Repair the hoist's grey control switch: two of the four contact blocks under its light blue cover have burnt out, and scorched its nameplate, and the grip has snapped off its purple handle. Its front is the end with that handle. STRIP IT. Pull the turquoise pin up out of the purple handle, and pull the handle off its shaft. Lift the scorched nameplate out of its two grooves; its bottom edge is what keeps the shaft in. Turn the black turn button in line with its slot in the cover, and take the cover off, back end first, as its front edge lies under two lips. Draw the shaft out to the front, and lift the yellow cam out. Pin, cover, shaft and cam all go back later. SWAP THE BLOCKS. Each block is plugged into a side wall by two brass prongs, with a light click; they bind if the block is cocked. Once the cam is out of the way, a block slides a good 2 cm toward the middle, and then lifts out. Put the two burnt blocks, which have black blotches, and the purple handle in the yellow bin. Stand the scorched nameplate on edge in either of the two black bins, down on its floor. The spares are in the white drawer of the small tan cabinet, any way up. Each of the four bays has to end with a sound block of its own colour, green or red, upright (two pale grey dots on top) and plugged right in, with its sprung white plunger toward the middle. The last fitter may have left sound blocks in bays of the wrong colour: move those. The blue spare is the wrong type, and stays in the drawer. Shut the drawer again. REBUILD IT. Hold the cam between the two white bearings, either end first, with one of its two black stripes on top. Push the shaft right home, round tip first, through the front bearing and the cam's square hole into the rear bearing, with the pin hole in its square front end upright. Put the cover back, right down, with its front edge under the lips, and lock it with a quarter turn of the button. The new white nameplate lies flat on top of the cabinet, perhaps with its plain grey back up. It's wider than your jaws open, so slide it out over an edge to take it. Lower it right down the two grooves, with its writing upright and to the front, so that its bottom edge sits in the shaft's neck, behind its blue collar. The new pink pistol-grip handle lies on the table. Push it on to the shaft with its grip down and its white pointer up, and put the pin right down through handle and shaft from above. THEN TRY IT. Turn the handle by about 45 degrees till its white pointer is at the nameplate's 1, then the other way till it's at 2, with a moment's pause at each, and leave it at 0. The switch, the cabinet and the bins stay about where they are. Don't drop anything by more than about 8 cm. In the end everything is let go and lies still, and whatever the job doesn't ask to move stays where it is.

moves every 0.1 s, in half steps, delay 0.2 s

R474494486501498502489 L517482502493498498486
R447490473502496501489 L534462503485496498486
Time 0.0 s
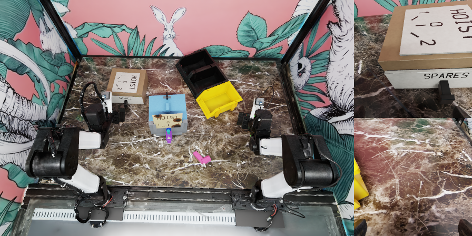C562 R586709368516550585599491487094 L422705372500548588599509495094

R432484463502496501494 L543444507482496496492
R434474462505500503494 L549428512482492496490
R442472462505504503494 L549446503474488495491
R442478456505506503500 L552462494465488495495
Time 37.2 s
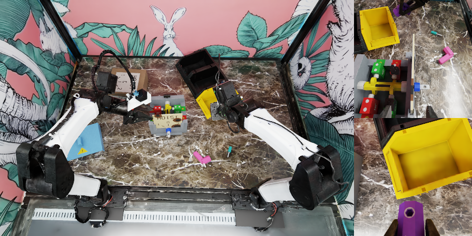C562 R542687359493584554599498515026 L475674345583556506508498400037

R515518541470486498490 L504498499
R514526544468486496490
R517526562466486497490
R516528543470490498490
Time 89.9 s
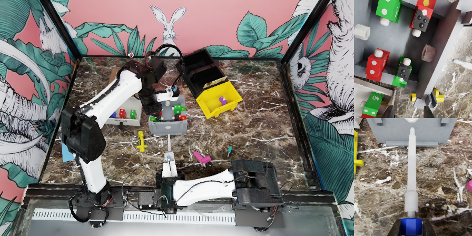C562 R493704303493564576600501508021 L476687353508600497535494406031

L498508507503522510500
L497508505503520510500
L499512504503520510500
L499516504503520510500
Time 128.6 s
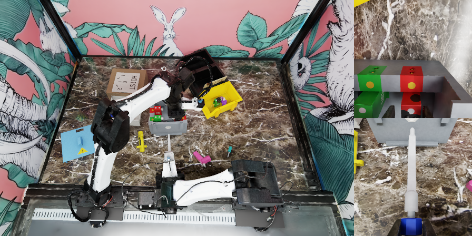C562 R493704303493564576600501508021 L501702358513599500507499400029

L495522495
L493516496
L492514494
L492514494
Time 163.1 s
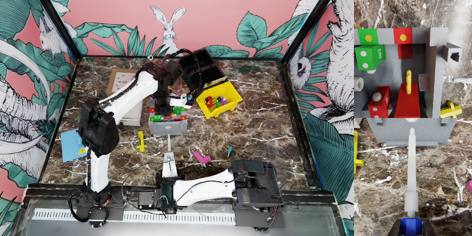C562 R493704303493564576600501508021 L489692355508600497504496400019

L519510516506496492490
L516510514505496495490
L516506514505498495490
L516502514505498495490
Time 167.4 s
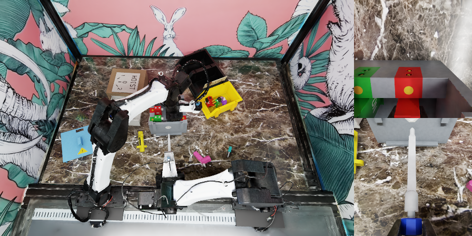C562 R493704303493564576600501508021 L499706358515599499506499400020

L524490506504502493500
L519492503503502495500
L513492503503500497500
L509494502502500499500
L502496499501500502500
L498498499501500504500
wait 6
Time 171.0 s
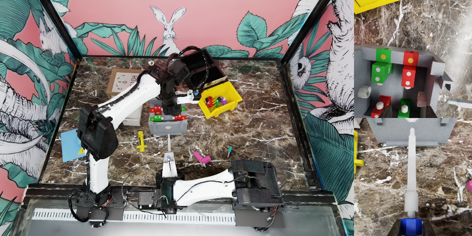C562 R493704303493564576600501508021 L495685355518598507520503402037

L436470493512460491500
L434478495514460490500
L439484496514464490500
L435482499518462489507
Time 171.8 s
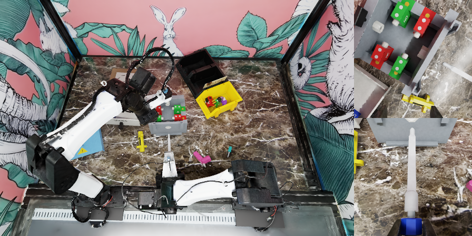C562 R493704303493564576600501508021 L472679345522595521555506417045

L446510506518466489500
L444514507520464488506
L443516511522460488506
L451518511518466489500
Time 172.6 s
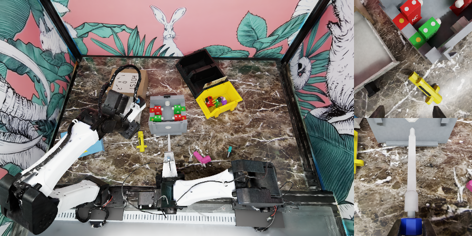C562 R493704303493564576600501508021 L453688338520591536580506441051

L452528523524460487505
L458528520522464490500
L456532522522464490500
L456532529526462489500
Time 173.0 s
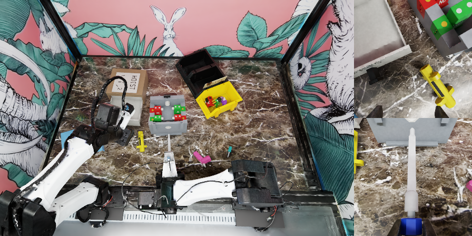C562 R493704303493564576600501508021 L445697335517588544590504456055

L460524529523466492500
L461526531523466492506
L464524541526464491506
L460532544525462491507
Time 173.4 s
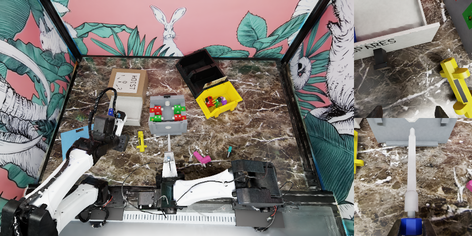C562 R493704303493564576600501508021 L439707333513586550596502473058

L464530549525464491500
L477506568525472493500
L485490581524478496500
L491476589522486498500
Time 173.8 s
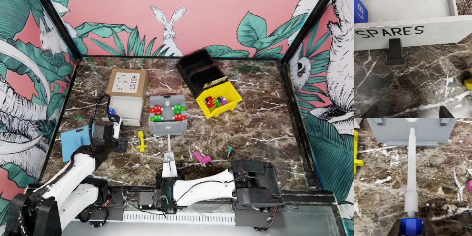C562 R493704303493564576600501508021 L434716335507583555599499488065

L493464597522490498500
L495456605525492499500
L498456606523494500500
L499464610519496501500
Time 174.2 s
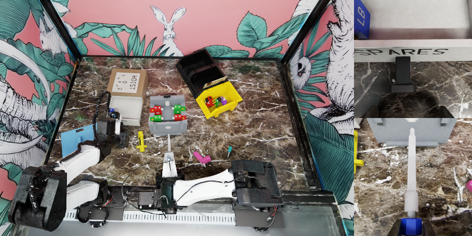C562 R493704303493564576600501508021 L434718343506583555600498493065

L497466617516496500500
L495468595516496500500
L497468596517498502500
L499468604517498502500
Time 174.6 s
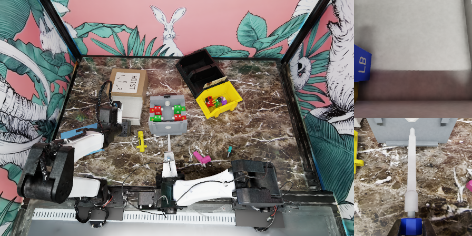C562 R493704303493564576600501508021 L434717354505583556600498494065

L499468596517500502500
L498466598517500502500
L496468590517500502500
L497470588515500502500
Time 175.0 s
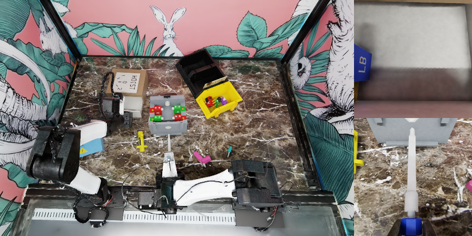C562 R493704303493564576600501508021 L435717363505582556600498494065

L496472578515498502500
L496472569515500502500
L495474557515500502500
L492472556515498502500
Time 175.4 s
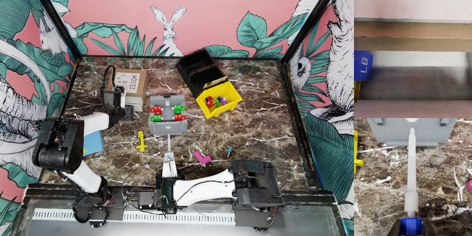C562 R493704303493564576600501508021 L435717372505581558600498494065

L492472554515498502500
L494472554515498502500
L493470552515498502500
L493470552515500502500
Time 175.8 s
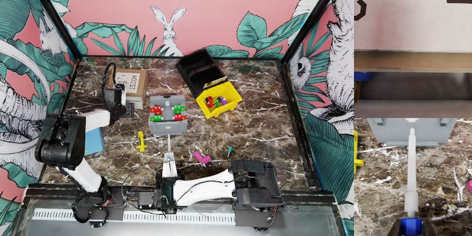C562 R493704303493564576600501508021 L436716375505581558600498494065

L491470552515498502500
L492472548515498502500
L493474541515498500500
L492476538513498501500
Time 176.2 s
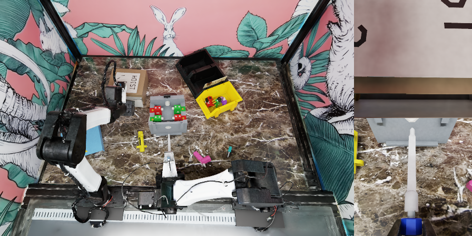C562 R493704303493564576600501508021 L436716378505580559600498494065

L492476538513500501500
L491480534511498501500
L491484529509498502500
L492486525507500502500
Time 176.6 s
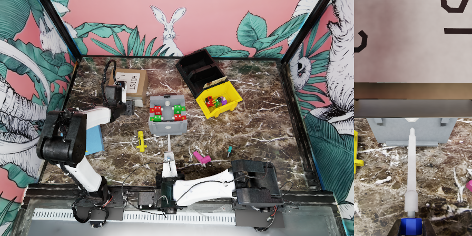C562 R493704303493564576600501508021 L436715378506580559600497494065

L493488521507500502500
L493488521507500502500
L493488521507500502500
L493488521507500502500
L493488521507500502500
L495488518507498502500
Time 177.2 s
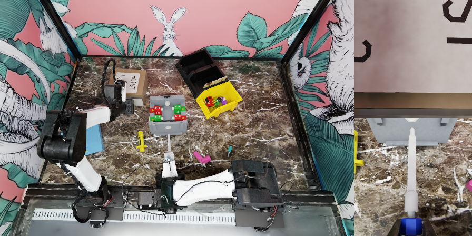C562 R493704303493564576600501508021 L435715379506580560600497494065

L497490513507498502500
L499492511
L498494509
L500496506
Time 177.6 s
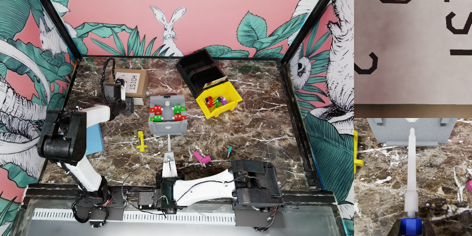C562 R493704303493564576600501508021 L435714381505579561600498494065

L499496504
hold
hold
L498482486
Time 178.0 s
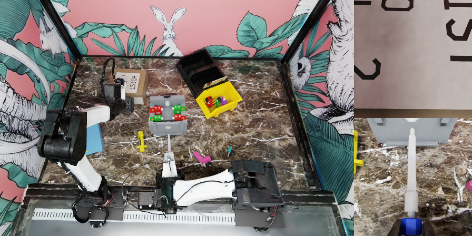C562 R493704303493564576600501508021 L435714381505578562600498494065

L498468469
L499454451497500497500
L501446434492500494500
L510464406478500487494
L520492383464502483494
L520520391462502483500
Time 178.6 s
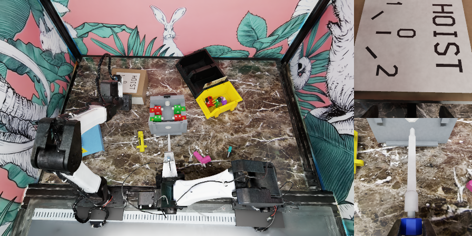C562 R493704303493564576600501508021 L434703380504574567600499495064

L526530383457502481494
L533534377457502479494
L538528372456502477500
L542522366456502475495
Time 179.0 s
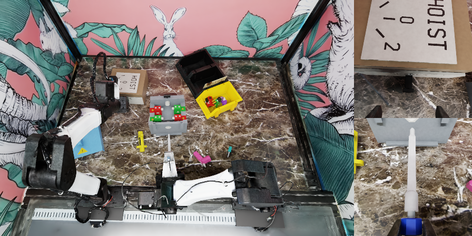C562 R493704303493564576600501508021 L435699370508579561600492497055

L542522364455502473495
L543528360453502473500
L543534355451502474494
L544534357449500474494
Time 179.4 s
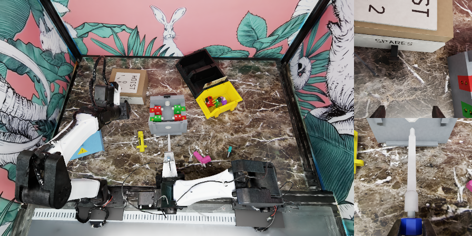C562 R493704303493564576600501508021 L440696358516584552598482498050

L540534365452500476500
L531534384457500481500
L528542397460500484490
L527548408461500486490
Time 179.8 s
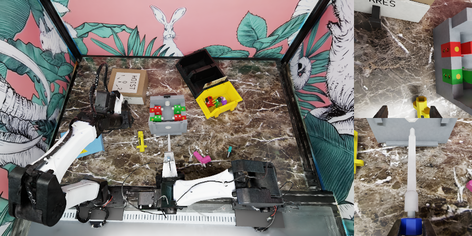C562 R493704303493564576600501508021 L446696345525587542596472501044

L526550414463500485495
L522544421467500486500
L518540429470500488500
L516534431472502489500
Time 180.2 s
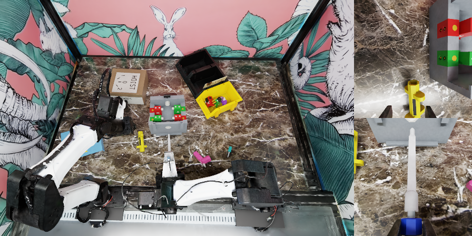C562 R493704303493564576600501508021 L450699339530589535594467504035

L515532434473502491500
L515532434475502490500
L515534434475502492500
L512532437475502492500
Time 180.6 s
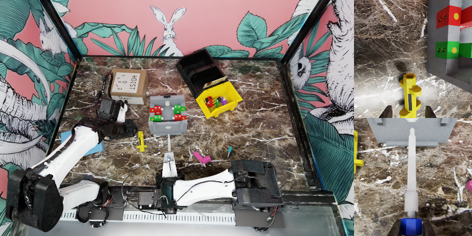C562 R493704303493564576600501508021 L452701336533589531593464506035

L508526444478502494500
L503522451480502495500
L503524451480502495500
L501524452481502497500
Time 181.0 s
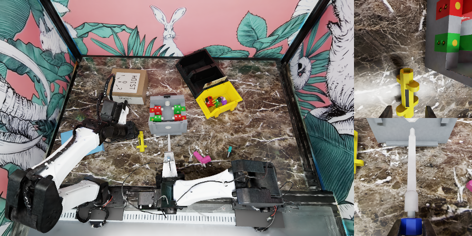C562 R493704303493564576600501508021 L453702334535589529592462506035

L501524452481502497500
L501520456483502498500
L501512466487502497500
L501506479491500498500
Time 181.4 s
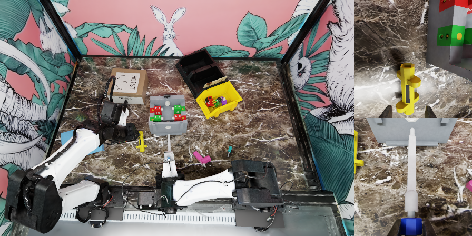C562 R493704303493564576600501508021 L453704331536590525592461508035

L499504490
L499504496
hold
hold
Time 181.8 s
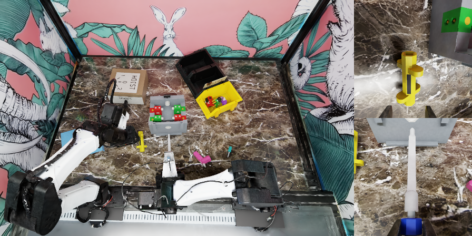C562 R493704303493564576600501508021 L454705328537591521592461509035

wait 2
L507518511
L515534519504502499500
L515532519
L514526521
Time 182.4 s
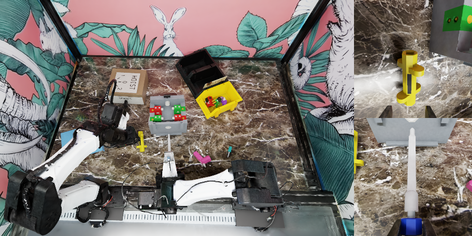C562 R493704303493564576600501508021 L454706328537591520592461510035

L513516525508498498500
L515520525508498500500
L512526522
L510518520
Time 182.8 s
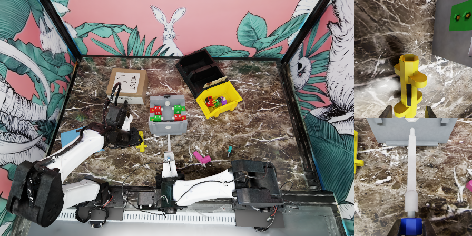C562 R493704303493564576600501508021 L456711329537591519591460509035

L506514521506498500500
L506512521506498500500
L505516517
L504514515
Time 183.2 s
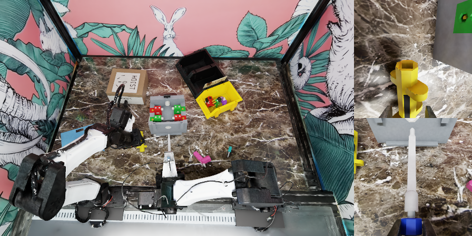C562 R493704303493564576600501508021 L458714329538591520591460509035

L503514512
L503514512503500503500
L503512510
L501508510
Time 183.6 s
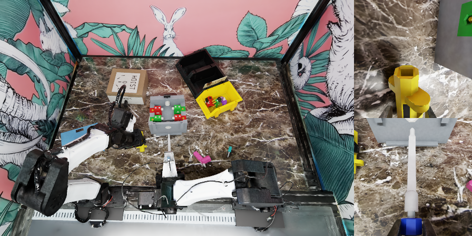C562 R493704303493564576600501508021 L458717330538590519591460509035

L499502511
L499500511
L499502511
L498502509
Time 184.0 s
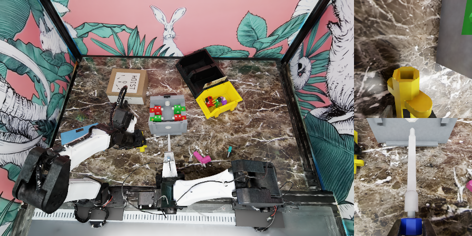C562 R493704303493564576600501508021 L459718330537591519591461509035

L500502506502498501466
L499500504500500500466
L501500502500500500482
L501500502500500500482
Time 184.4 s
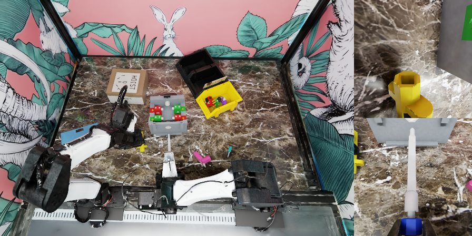C562 R493704303493564576600501508021 L459718331536591520592461509019

L501500502500500500482
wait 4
L500460500
L500420500
L509380510499500504490
L517356516497500511490
L526370518491500519490
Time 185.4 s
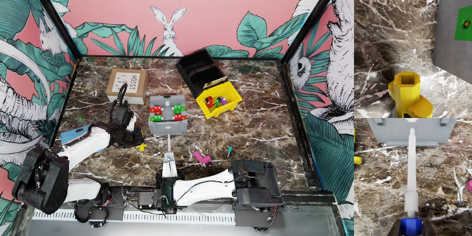C562 R493704303493564576600501508021 L459713332536591520592462509019

L526396514484498525490
L528428517481496528490
L529440523481496530490
L531452531485496529490
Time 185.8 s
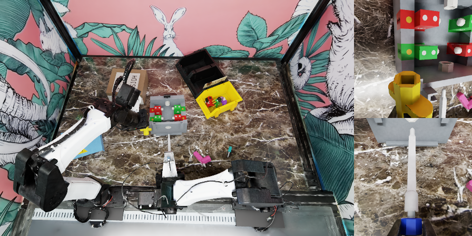C562 R493704303493564576600501508021 L467690340532592522594466505019

L535462536489496528490
L533472537491496527490
L514482519491496521490
L514498521495496520490
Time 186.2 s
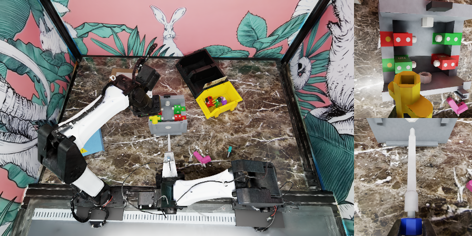C562 R493704303493564576600501508021 L476683349521596517597478506019

L516508522495496520490
L528514536498498521490
L527514532498498517490
L511518518498498517490
